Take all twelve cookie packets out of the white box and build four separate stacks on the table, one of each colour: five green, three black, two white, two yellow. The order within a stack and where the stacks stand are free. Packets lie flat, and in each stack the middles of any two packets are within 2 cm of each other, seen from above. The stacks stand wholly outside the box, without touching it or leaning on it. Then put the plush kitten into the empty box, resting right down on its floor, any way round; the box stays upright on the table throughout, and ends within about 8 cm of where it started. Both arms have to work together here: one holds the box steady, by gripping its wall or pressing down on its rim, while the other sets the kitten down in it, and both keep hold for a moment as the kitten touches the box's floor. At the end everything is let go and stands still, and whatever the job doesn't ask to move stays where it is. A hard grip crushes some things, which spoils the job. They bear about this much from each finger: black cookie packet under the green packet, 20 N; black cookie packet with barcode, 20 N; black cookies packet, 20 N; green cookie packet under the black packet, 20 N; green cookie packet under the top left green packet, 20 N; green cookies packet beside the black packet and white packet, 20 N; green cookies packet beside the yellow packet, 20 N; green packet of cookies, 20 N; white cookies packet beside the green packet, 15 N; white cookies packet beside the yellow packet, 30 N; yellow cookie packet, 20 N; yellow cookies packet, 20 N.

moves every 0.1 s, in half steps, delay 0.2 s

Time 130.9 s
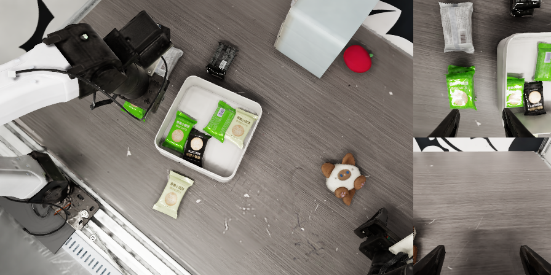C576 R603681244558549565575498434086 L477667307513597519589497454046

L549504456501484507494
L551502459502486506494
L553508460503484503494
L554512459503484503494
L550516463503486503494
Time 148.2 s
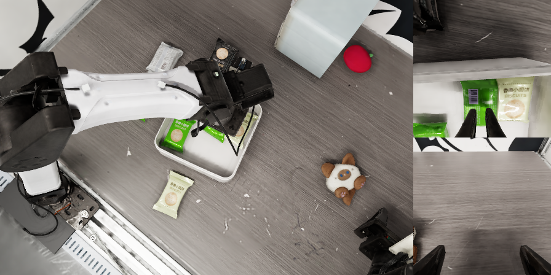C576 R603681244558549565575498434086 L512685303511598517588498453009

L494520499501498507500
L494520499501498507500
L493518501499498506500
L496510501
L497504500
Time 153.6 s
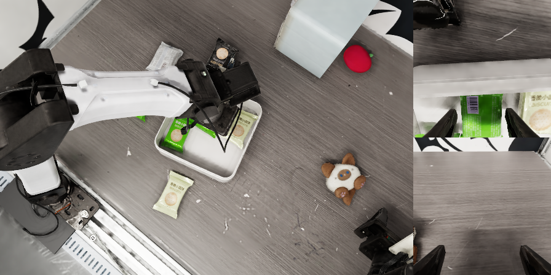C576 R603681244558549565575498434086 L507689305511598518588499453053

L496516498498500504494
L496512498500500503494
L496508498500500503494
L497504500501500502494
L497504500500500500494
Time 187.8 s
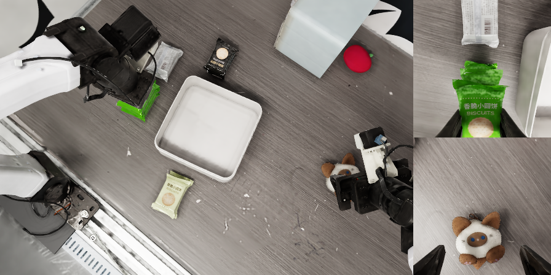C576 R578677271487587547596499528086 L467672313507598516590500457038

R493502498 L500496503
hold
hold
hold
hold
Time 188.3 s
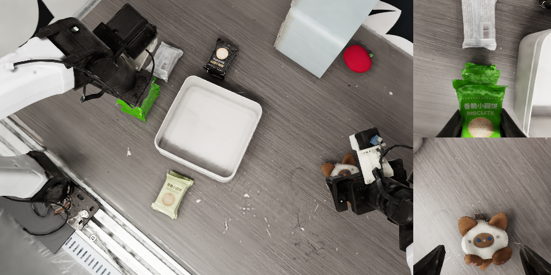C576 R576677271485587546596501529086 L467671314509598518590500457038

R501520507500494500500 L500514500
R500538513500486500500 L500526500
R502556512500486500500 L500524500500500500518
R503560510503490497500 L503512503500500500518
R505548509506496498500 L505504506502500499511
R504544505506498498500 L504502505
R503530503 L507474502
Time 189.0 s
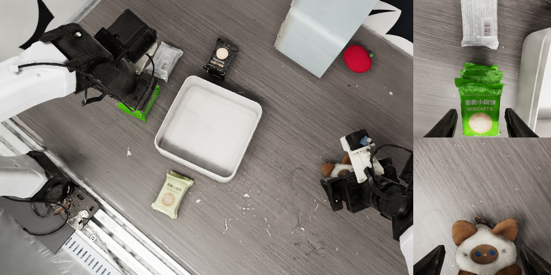C576 R576687272481588543594503535086 L467674313509598518590500457055

R504518502 L510444502
R503508500 L512444503
R503504500 L528452503489500506495
R500502497 L537472498476500514495
R501502494 L557488498462500520494
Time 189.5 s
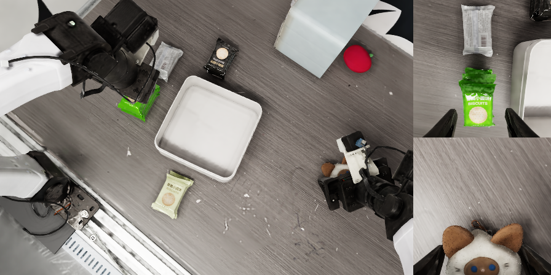C576 R576690272481587545593502536086 L469666316511597520590499457054

R501502494 L567498495456498522494
R501502494 L543504483463496517494
R501502494 L532508477461496518494
R501502494 L524506473461496518494
R502502496 L529506479464496519494
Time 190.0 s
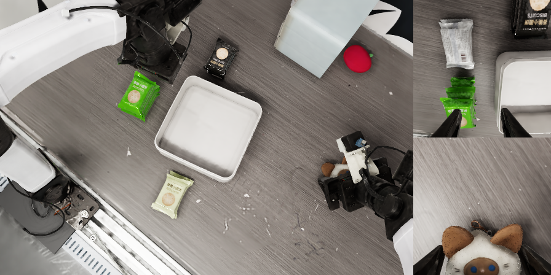C576 R576690272481587545593502536086 L481665320501600502590500456043

L522514477471498515494
R503496500 L513516472477498513494
L510514474482496509494
L513514482486496508500
L513514484488496507500
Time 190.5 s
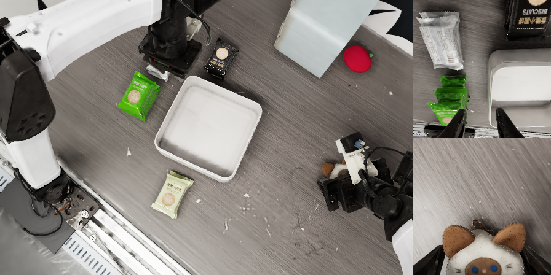C576 R576691272481587545593502536086 L487667320495599489590500456032

L514514486488498507500
L515514483488498507500
L513514484488498507500
R500496500502500499495 L509510482489496506500
R500496500502500499495 L503506482491496508500
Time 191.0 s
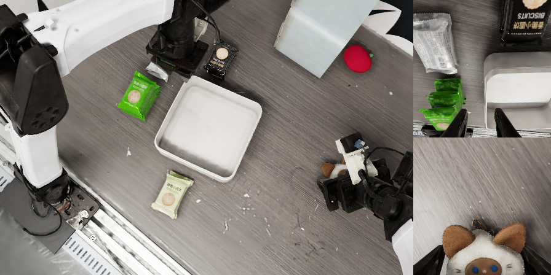C576 R576691272481587545593502536086 L489669321494599486590500456031

R500496500502500499494 L502504483492496506500
R501494502502500499494 L502504483492498506500
R501494502502500499494 L500504484492498506500
R501496502500500500494 L500504484492498506500
R501496502500500500494 L499504486494498505500
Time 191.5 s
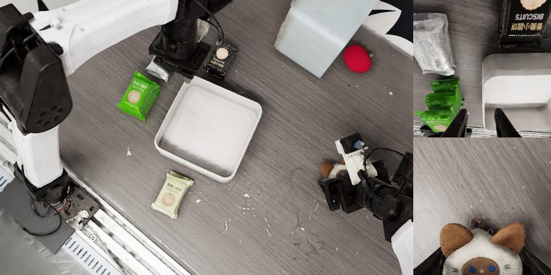C576 R576691272481587545593502536076 L490670320493599485590500457031

R501498502500500500494 L498502488495498504500
R501498502500500500494 L498500494
R501498502500500500494
R501498502500500500494
R501498502500500500495
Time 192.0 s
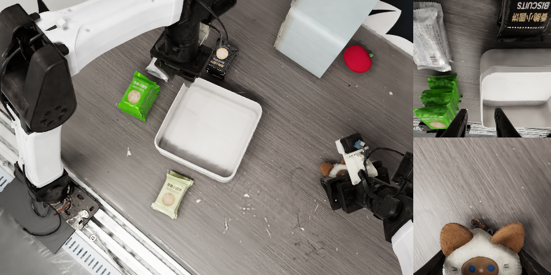C576 R576691272481587545593502536068 L490670318491598482591501458031

R501498502500500500495
R501498502500500500507
hold
hold
hold
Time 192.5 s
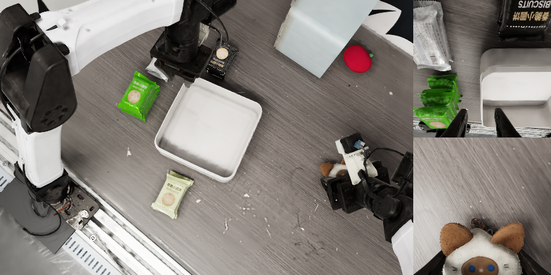C576 R576690272481587545593502536067 L490670318491598482591501458031

hold
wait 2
R500470500500504500500 L500516500
R500440500500506500500 L499530498
R500434500500508500500 L497534497
R498422501500512500500 L497542497
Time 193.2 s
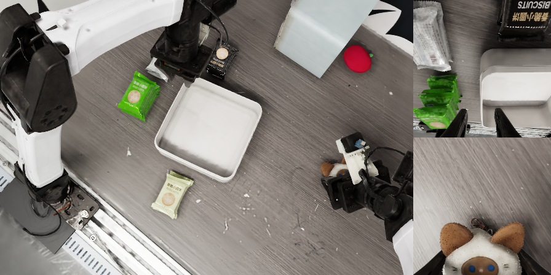C576 R576688272481587545593502536067 L490671318491598483591500458031

R492426496496514501500 L502544499
R489436493494514502500 L502544499
R467442501493518501500 L502544499
R449450507493524501500 L503542500
R454468506491522502500 L503534500
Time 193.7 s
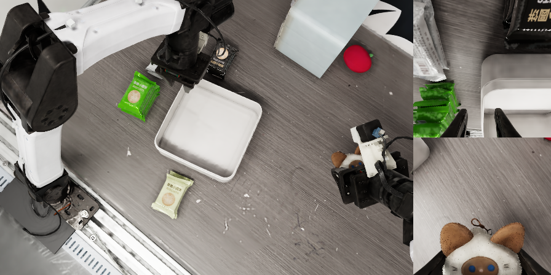C576 R575671274484586549595500531067 L489678318491598482591501458031

R449480513493534501500 L502524499500500497495
R448488518494546499500 L502514499502500499495
R461494516496544498500 L500510497500500500494
R452498520499544498500 L497508497500500500494
R456506525497546497500 L497508497500500500494
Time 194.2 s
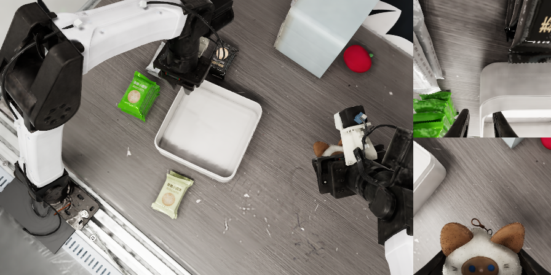C576 R560665278489587548598502519067 L490681318492598483591500458025

R456510525499546496500 L496506495498500501494
R444510529500544497500 L500502497500500500494
R445508537502548496500 L502500499500500500494
R454508539502548496500 L500500500500500500494
R453510543502548496500 L499500498500498500495
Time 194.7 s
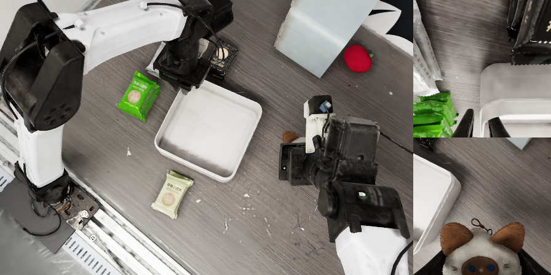C576 R545664282499588548600502498067 L490682318491598483591500458012

R449518538499550496500 L499500498500498500495
R454522532498548494500 L499500498500500500495
R450524530498548494500 L500498500500500500495
R450524527497548493500
R457522527497546493500
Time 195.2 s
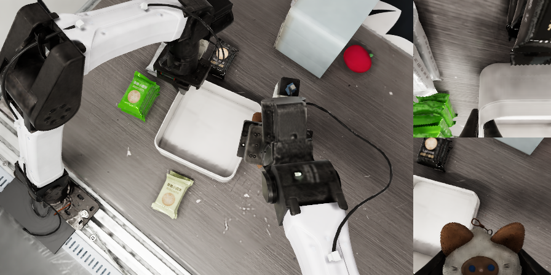C576 R531663289507587548598503480067 L490682318491598482591500458004

R452526526497550493500 L498500501
R452530523497554493500 L498502501500500500507
R461532518495550491500
R464550513494544489500
R468564511494540489500
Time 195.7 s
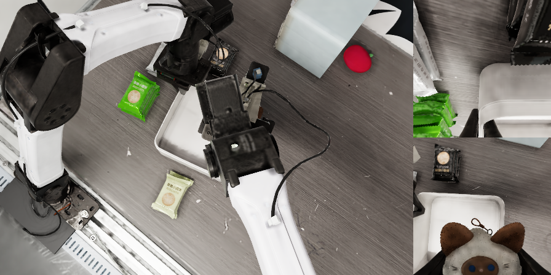C576 R516663296516587546591504459067 L490682318491598482591500458004

R482562507496532488500
R496580501496524488500
R510588497497518487500
R517592502500514487500
R517582505500510487500
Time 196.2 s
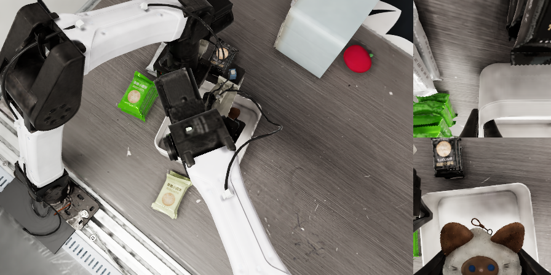C576 R509670297522589541585503448067 L490682318491598482591500458004

R512576508501508489500
R512568511504508489500
R513568507504508489500
R514568504501508489500
R514564504501508489500
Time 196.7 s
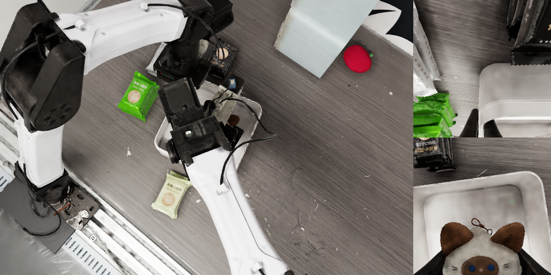C576 R509680297523589540584502446067 L490682318491598482591500458004

R514558504501508489500
R515554503501508489500
R516554500501506489500
R516556500500506487500
R517554499500506487500
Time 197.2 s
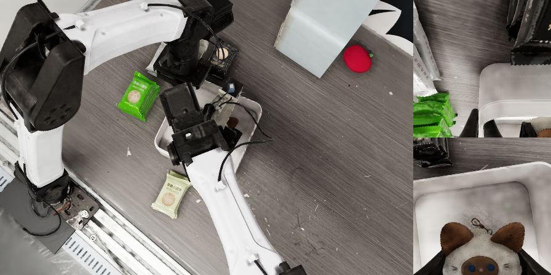C576 R509684298522589540584503446067 L490682318491598482591500458004

R516546500500506487500
R517540499500506487500
R517538499500506487500
R516538497500506487500
R517540496499506486500
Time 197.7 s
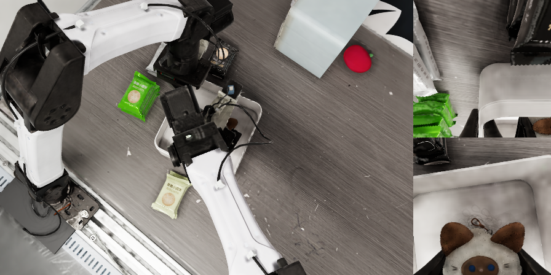C576 R509686298522589541584504446067 L490682318491598482591500458004

R515536496498506488500
R510522497499504493500
R504506499
R503506497
R505506496
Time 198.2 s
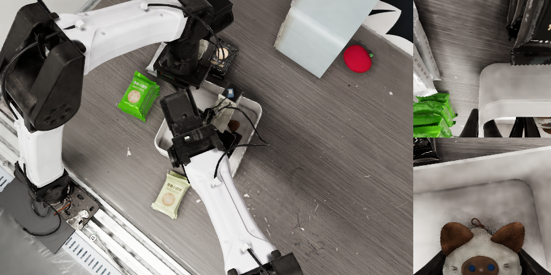C576 R510690298528587541583500444067 L490682318491598482591500458004

R502506496
R502506496
R502506496
R502506496
R502506496
R502504496
R502504496
R502504496
R500504497
R500504497
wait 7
R500496500
R500488500
R500486500500500500517 L500498500500500500522
R497484500500500500517 L500496500500500500522
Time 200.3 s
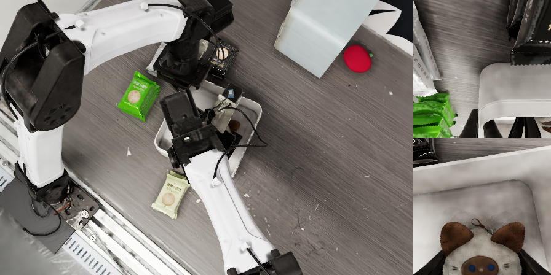C576 R511690298528587541583499444067 L490682318491598482591500458004

R498482501500500500510 L501494502500500500513
R495480507 L503494503
R498454507 L500468503
R498426507 L500442503
R498392507 L497410505502500499514
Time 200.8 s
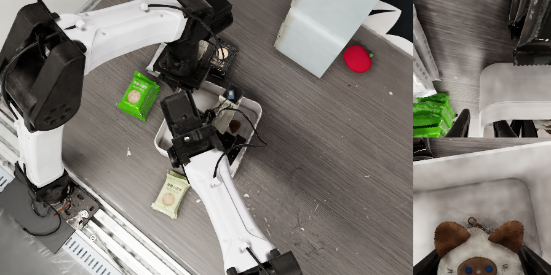C576 R511691297530587539583497444083 L489683317491598482591501458025

R497364512509500505500 L495386507505500496514
R510352502509500505500 L485386504517500492508
R527348489509500505500 L478390502528502487500
R546366471511498504500 L475398504536500484500
R564378464515498506500 L478410508539500484500
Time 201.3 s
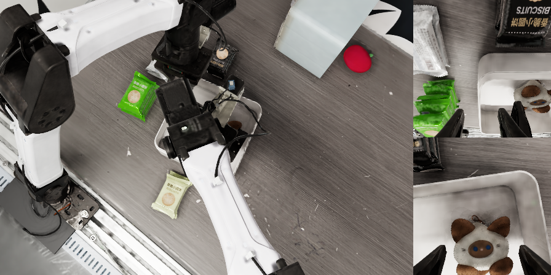C576 R512679295531589535583493444083 L490668319496599488591499458039

R559398468515498506500 L487434513534500488500
R557416475518498506500 L493440516536500487500
R547430485519496508500 L495442517534498485500
R545436482519496508500 L495440517534498485500
R527432502522496508500 L501446517528496487500
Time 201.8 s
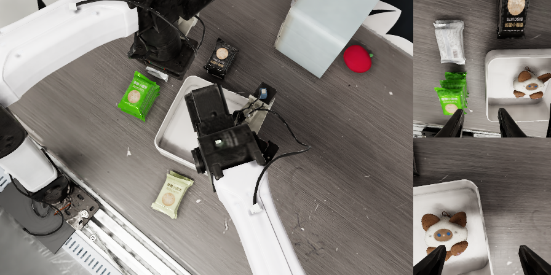C576 R526671284532590531582490443083 L485657318503600506590499457039

R519428511525496508500 L503462516519498492500
R514430512526494507500 L503478513512498496500
R517436505523496507500 L503482510509498495500
R518432506523496507500 L503482510509498495500
R514432514523498507500 L503482510507498497500
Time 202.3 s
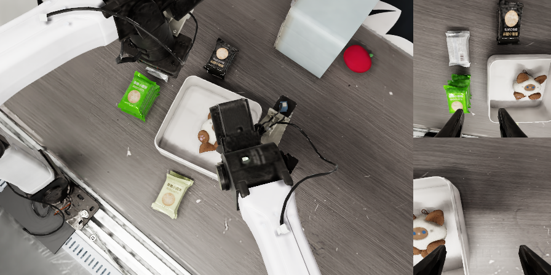C576 R533670279531590530582491444083 L485652319507599514590500457039

R511434514522496505500 L503482507507498497500
R508436514522496505500 L502484506506498495500
R509438511522496505500 L504484505505498496500
R510436512522498505500 L504488502
R505436516522498505500 L504494502
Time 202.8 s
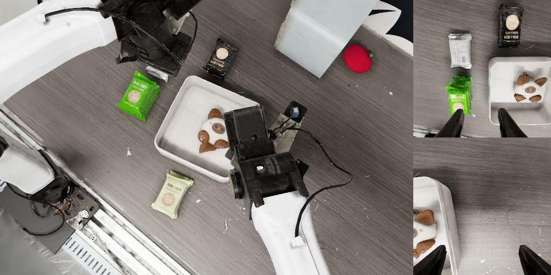C576 R536669278530590531582491444083 L485651320508598517591500458039

R501436520524498504500
R498438520522498505500
R496440521522498505500
R496438521522498505500
R496438521522498505500
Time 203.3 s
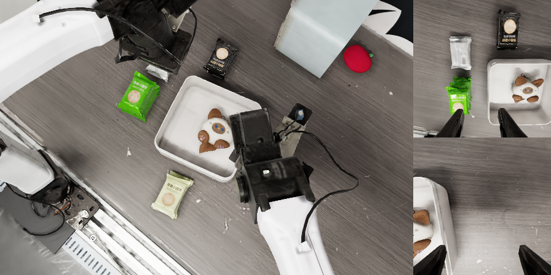C576 R537669277530590531582492444083 L485650321509598518591500458039

R498444520521498504500
R498460517515500503500
R499480511508500501500
R498494507
R499498506
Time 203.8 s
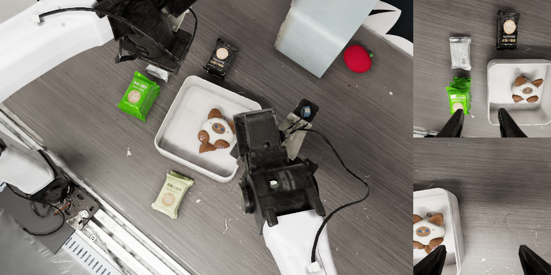C576 R537661279528587540583499444083 L485650321509598518591500458039

R498498504
hold
hold
R500504500
R500504500
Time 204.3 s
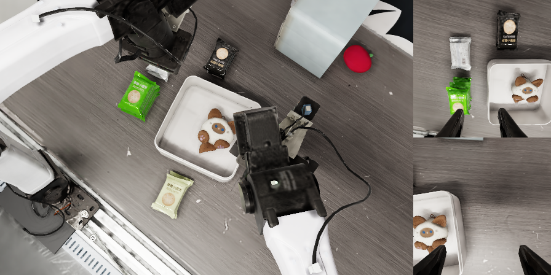C576 R537661280528587540583499444083 L485650321508598518591500458039

R500504500
R500504500
R502504499
R502504499
R502504499
R500504500
R500504500
R502504499
R502504499
R502504499
R500504500
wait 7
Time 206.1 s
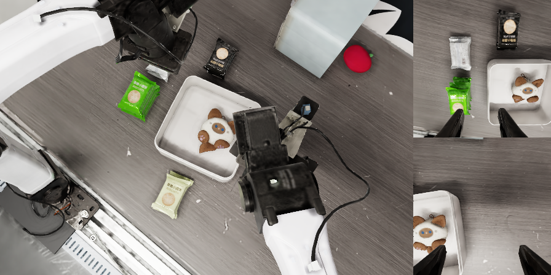C576 R537661280528587540583499444083 L485650321508598518591500458039

hold
hold
hold
hold
hold
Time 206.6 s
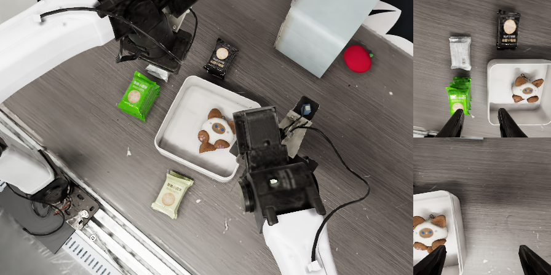C576 R537661280528587540583499444083 L485650321508598518591500458039

done
